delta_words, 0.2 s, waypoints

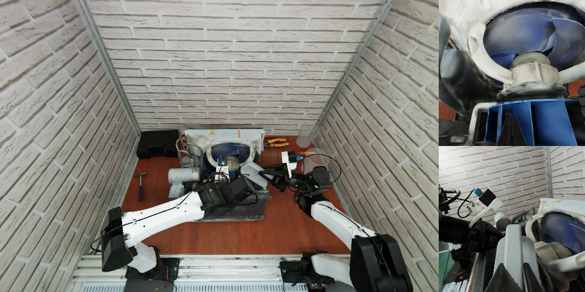R 171 564 371, -97 -10 23, 21 22 95, 16. L 16 614 368, -3 54 84, 100 2 2, 0. Camera 861, 1 75 66, 100 -2 0

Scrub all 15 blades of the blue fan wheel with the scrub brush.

R right 1 up 2 away 2 cw 1 close 16 L left 5 up 12 away 6 tipaway 3 ccw 2
